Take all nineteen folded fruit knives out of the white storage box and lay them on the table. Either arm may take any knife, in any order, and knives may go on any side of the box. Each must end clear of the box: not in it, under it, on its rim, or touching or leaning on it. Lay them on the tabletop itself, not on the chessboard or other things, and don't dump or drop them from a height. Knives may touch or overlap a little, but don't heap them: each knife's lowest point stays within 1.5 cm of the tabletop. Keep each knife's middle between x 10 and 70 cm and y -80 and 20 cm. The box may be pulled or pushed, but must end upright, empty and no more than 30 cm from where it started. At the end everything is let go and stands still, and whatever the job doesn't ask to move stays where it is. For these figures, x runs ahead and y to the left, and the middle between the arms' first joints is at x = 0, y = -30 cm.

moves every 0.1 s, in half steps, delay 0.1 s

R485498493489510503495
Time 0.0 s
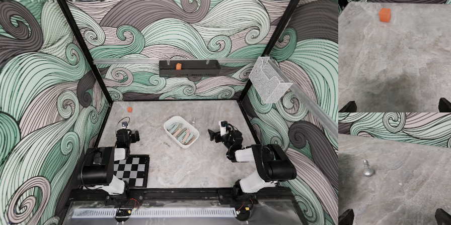C550 R583698384477532592597501524093 L428704380489550586599495516093

R469496486479520508495
R457490481469528512491
R461486484466536514494
R474494485461544514491
R477506479455548513494
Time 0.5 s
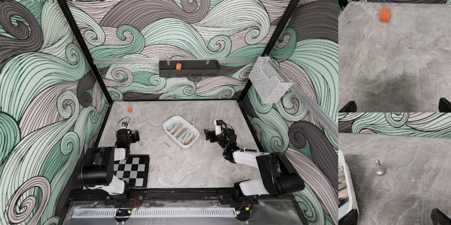C550 R574696380480540589598507519083 L428704380489550586599495516093

R480514474453548512491
R482510473454550510494
R484506469456550511491
R482504468457550509494
R481510465455548508491
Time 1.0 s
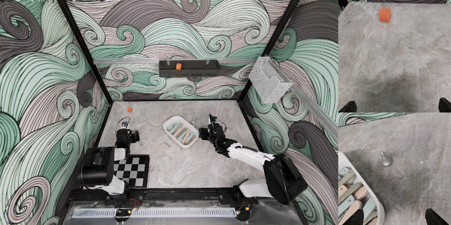C550 R563693376495561579598518492069 L428704380489550586599495516093

R480514463454548507494
R480514460454546507491
R479510457454546507494
R479508457455546505491
R478506454455546505494
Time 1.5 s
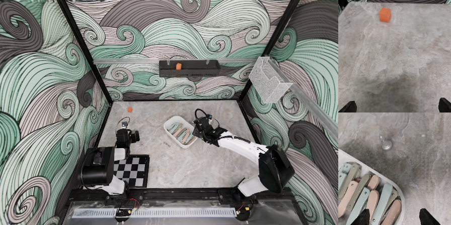C550 R553692371505579561591521465056 L428704380489550586599495516093

R477504453456544504491
R478504452457542505494
R489506456466530503500
R492508455467526501494
R492506458469524500494
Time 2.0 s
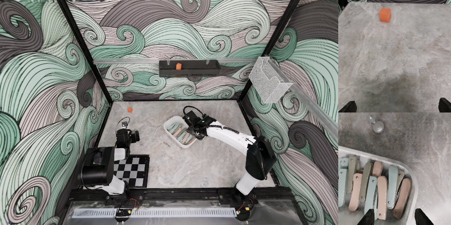C550 R545691367510591541580517442045 L428704380489550586599495516093

R486502466471522501500
R486502468476518502500
R494504471480514498500
R496504472480512498500
R493502473480510498500
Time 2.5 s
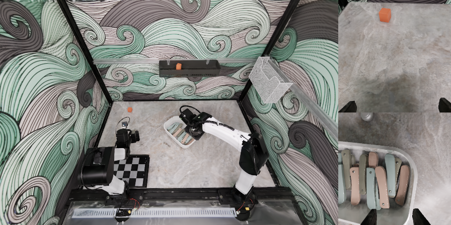C550 R541690364510595530572514432041 L428704380489550586599495516093

R489500475482512499500
R489500475482512499500
R496500476483508497500
R501502479487506495500
R506502483490502494500
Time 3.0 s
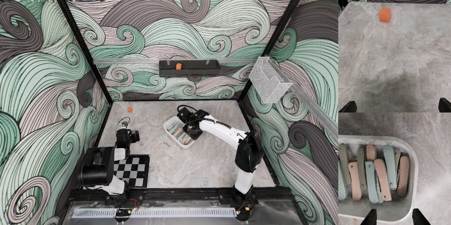C550 R538690362509597523568511427041 L428704380489550586599495516093

R508504484492502493500
R505502487492500493500
R505502487492500493500
R504502489494500494500
R502502492
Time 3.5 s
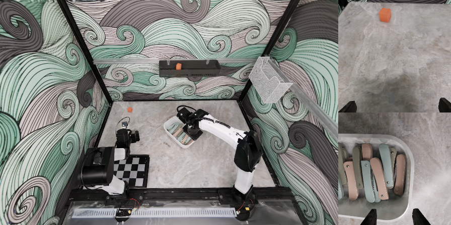C550 R538690361511597520567508426041 L428704380489550586599495516093

R503500495
hold
hold
hold
hold
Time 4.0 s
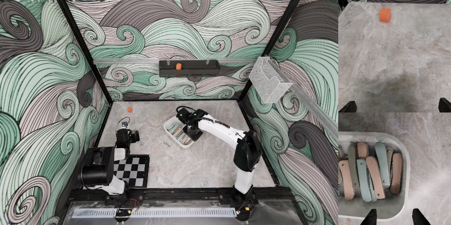C550 R539690360512598518567506426041 L428704380489550586599495516093

R507520500
R514540499502502501500
R521566496
R522568499503504502500
R510550506508504507500
R503534514511504509500
R501526517511502509500
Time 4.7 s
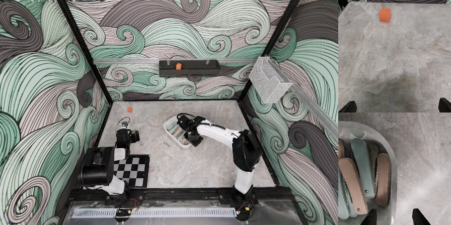C550 R542703357515598515567501426041 L428704380489550586599495516093

R503524514509502508500
R506520513508502507500
R505518510506502506500
R507516509505502503500
R506518506
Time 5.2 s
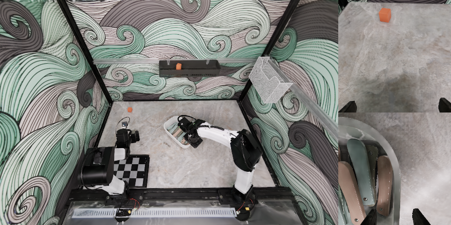C550 R541707358513598517567504426041 L428704380489550586599495516093

R509520505
R510516503502502501460
R510510503502502501460
R510506503502502501483
R511504502
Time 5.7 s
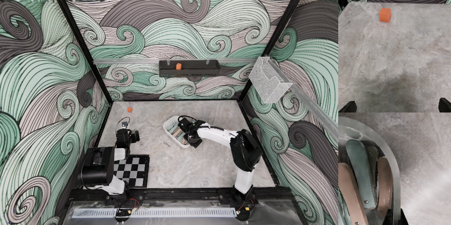C550 R541709358512598519566507425005 L428704380489550586599495516093

R511504502
R511504502
R511504502
R511504502
R509504501
R509504501
R509504501
R509504501
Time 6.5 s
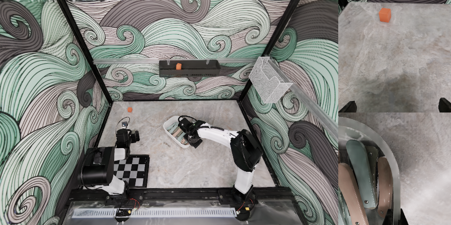C550 R541709358511597519566507425005 L428704380489550586599495516093

R511494502499498497496
R511486502
R512484503499492497496
R514482504499488497496
R517482506499482497496
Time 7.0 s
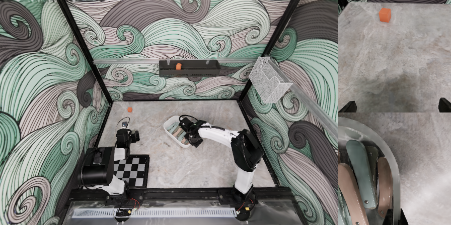C550 R542709359511597520568507427005 L428704380489550586599495516093

R519482507499476497496
R521484508499470497496
R519482511499464497496
R518482513499456497496
R516482516500450500496
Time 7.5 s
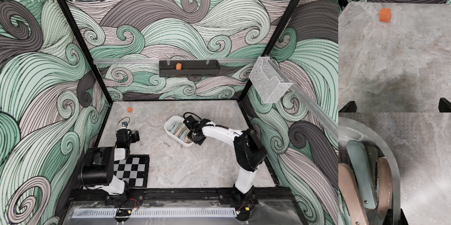C550 R547709363509597521576507435005 L428704380489550586599495516093

R512482519500444500496
R508484521500440500496
R501484526500438500496
R495484527500434500496
R489484531499432502496
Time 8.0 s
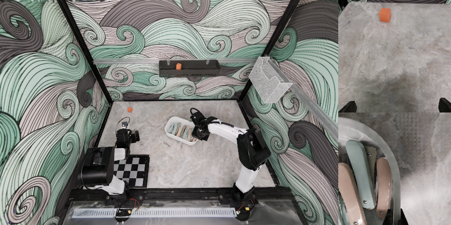C550 R554709369504597522590506457005 L428704380489550586599495516093

R484482535499430502496
R476484539501430503496
R472484539501432503496
R469484535500434504496
R468484534500436504496
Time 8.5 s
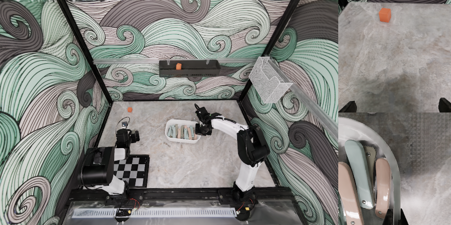C550 R558709377497598522599506487005 L428704380489550586599495516093

R467484532500440504496
R467484527501444503496
R466484522501448503496
R467484520501452503496
R469488516500458504496
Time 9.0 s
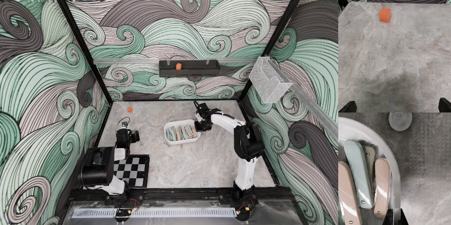C550 R557709384492598520599506512005 L428704380489550586599495516093

R471492513500464504496
R472496509500470504496
R474498505500476504496
R476498504500482504527
R477498503498486503527
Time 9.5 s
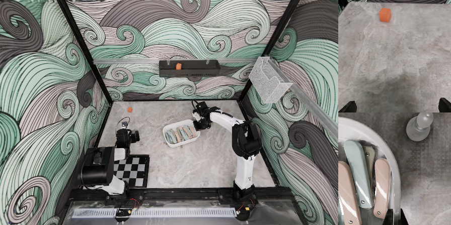C550 R555709387488598519595506529008 L428704380489550586599495516093

R478496501498490503520
R478492505500494504500
R480486506501496505500
R485486505
R487462499
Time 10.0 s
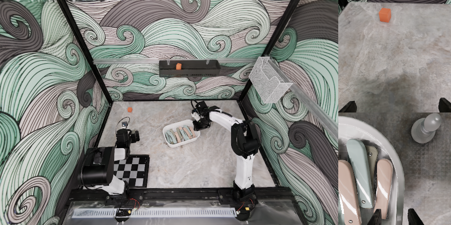C550 R554709387488598517594506533031 L428704380489550586599495516093

R488436493
R459414475502500501500
R433406453504502498500
R416426433504502493506
R418440434507506492506
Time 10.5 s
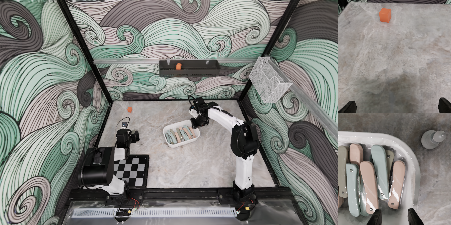C550 R547699385487598517593506536032 L428704380489550586599495516093

R438456448510512492500
R470468473509516493500
R478468482510516495500
R479466485512514496500
R476466486514512497500
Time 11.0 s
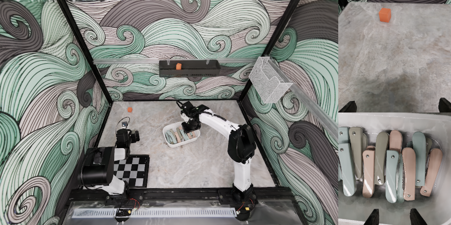C550 R535696376492598516593502536036 L428704380489550586599495516093

R471466482513508498500
R478466489512508500500
R485466493512508500500
R488466497512508500500
R484468495512508500500
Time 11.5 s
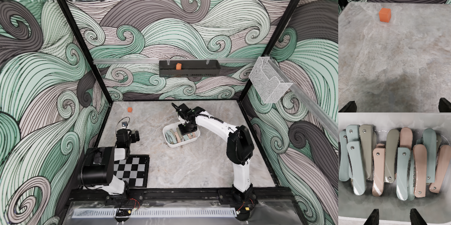C550 R531696372495598518594499535036 L428704380489550586599495516093

R484468492512508500500
R484470492512508500500
R490472497509506501500
R495472501509506501500
R500472504509506501500
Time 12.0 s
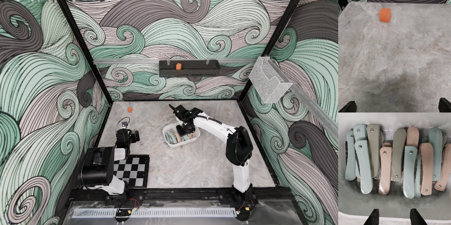C550 R528695370496598520594497534036 L428704380489550586599495516093

R500474504509506501500
R501476503509506501500
R501476503509506501500
R499478502508504502500
R497478501506502501500
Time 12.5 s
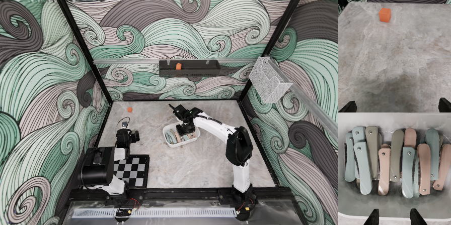C550 R528694371497598522595496532036 L428704380489550586599495516093

R499482502
R499492502
hold
hold
hold
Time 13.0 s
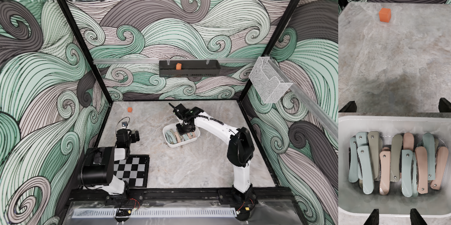C550 R528691371496597524595496531036 L428704380489550586599495516093

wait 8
R505524510497500501500
R512546523496500500500
R514572534494500499500
R516596540490500497500
R513588533489500498500
R507584523491498499500
R502574515
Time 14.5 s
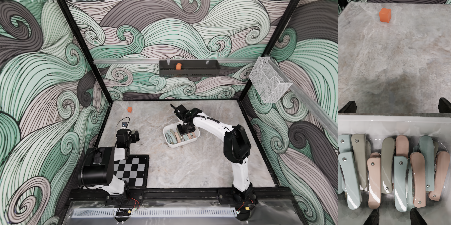C550 R530701376498598522595495531036 L428704380489550586599495516093

R499566513
R500568512
R503554511
R505542510
R505532510
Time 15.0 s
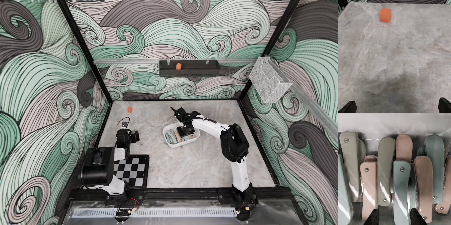C550 R530707377498597522595495532036 L428704380489550586599495516093

R507530509
R507530504
R506532501
R506532501
R506532501
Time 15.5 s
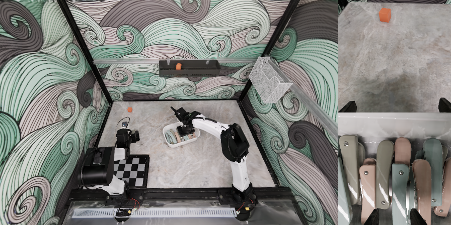C550 R530707378497597523595495532036 L428704380489550586599495516093

R507540500
R504542498
R502540497
R498536499
R497526501502500501494
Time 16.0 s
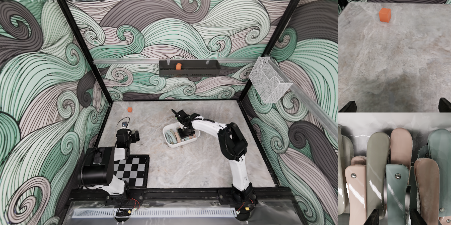C550 R532714377498598520595496532036 L428704380489550586599495516093

R498526499502500501494
R499526497500500500490
R500526496498500499493
R501526491496500500490
R501528487494500499493
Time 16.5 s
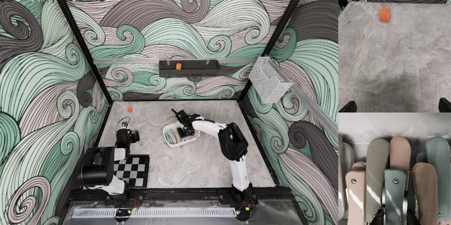C550 R531714379496597524595496531025 L428704380489550586599495516093

R501526487492500498477
R502526485492500498478
R502526485492500498478
R502524485492500498490
R501504487492500498490
R499484486492500498490
R496448488492500498490
R489410491494500499490
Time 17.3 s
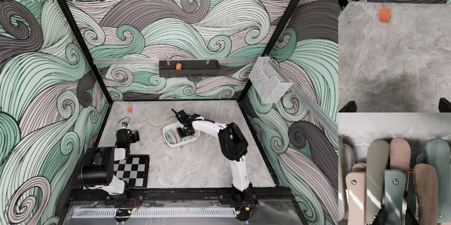C550 R531714378497597523595496532023 L428704380489550586599495516093

R504388477
R521384457
R539398435
R541396431
R526420453
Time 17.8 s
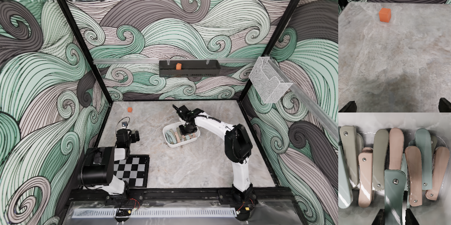C550 R534700374498598519595495532023 L428704380489550586599495516093

R513446471
R504470481
R502476485
R500474488
R499474490
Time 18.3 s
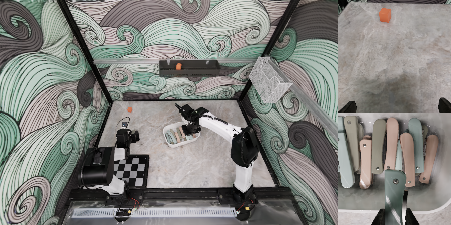C550 R537695370498598519595495532023 L428704380489550586599495516093

R498472492
R498474496
R498480499
R499490502
R498496503
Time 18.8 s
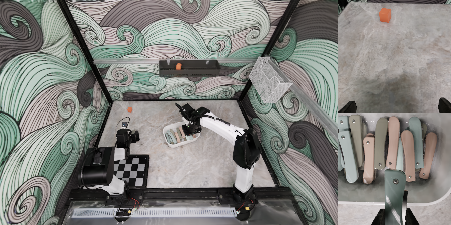C550 R537692369498598520595496531023 L428704380489550586599495516093

R498498503
R498498503
R498498503
R498498503
R498498503
R498498503
R498498503
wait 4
R509502473
R520502444
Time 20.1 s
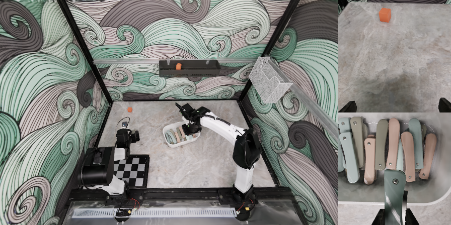C550 R536691369497598520595496531023 L428704380489550586599495516093

R529508417500502500490
R531508409
R528512423502506501490
R526532434503508499490
R525550438503508499490
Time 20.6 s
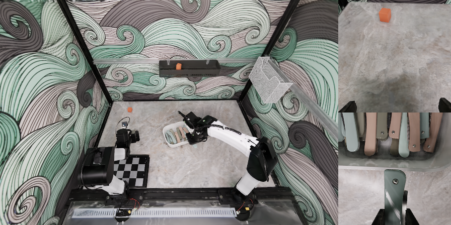C550 R541691353496598519595497532023 L428704380489550586599495516093

R527558444504508498490
R522566460504508498490
R515574474507508500490
R510566487506506501490
R509570493506506501490
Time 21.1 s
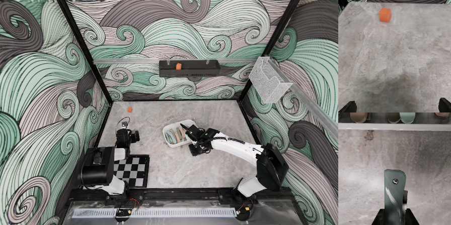C550 R545703341498598518595497530023 L428704380489550586599495516093

R502568504508504502490
R500570504506504501490
R502572504
R501562505
R504554505
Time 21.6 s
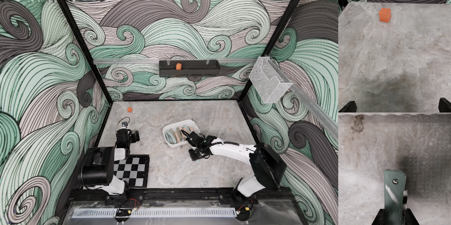C550 R545714340496598519596498529023 L428704380489550586599495516093

R505536503502502497514
R509526501503502495509
R512522496501502494507
R516522493500502493500
R519520492498502492500
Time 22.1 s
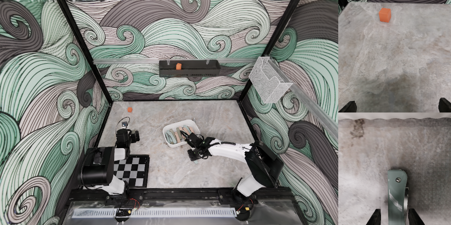C550 R544717341494598521596499529032 L428704380489550586599495516093

R519516492498502492500
R519488492498502492500
R517460494498502492500
R506420506500502493500
R492390516
R475394534501498494505
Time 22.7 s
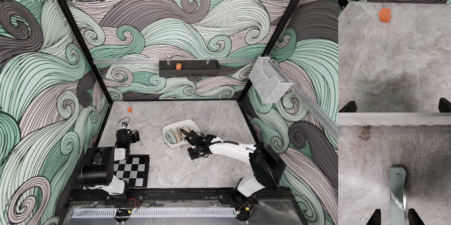C550 R542709343494597522596499529031 L428704380489550586599495516093

R466416540499494490505
R464458544495494485500
R464498544492492481500
R467516539491492480500
R464518541493492484500
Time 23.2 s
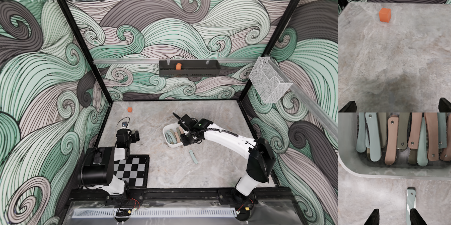C550 R531691354490596526595502531035 L428704380489550586599495516093

R460512544496492488500
R464512541497492489500
R482518522497494489500
R489522514496494488500
R493522512496494488500
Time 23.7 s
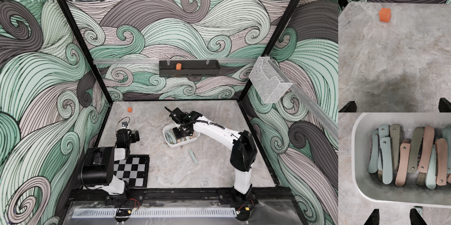C550 R521689363491596525594500535035 L428704380489550586599495516093

R486520520496496491500
R487522518496496491500
R493524512496496491500
R495524509496496491500
R496526507496496491500
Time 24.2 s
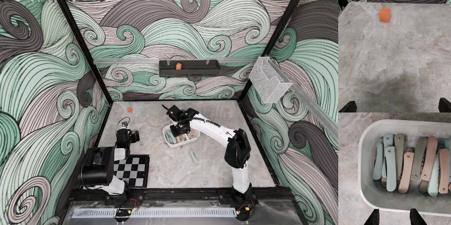C550 R517688367491596525593500536035 L428704380489550586599495516093

R494526510496496491500
R494526510496496491500
R495526509496498491500
R501526503495498490500
R504526500495498490500
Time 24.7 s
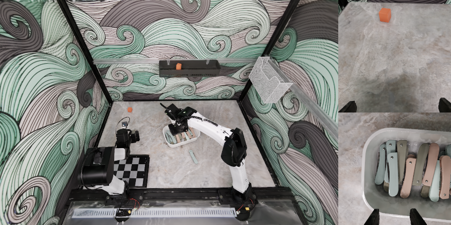C550 R515688370490596526593499537035 L428704380489550586599495516093

R507528497495498490500
R507530497496498491500
R507530497496498491500
R505530499496498491500
R505528499496498491500
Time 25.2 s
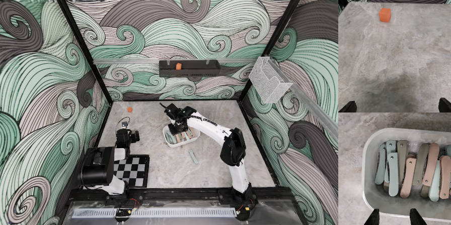C550 R515688370491596525593499537035 L428704380489550586599495516093

R507522500497500493500
R505510499
R504500500
R504500500
R504500498
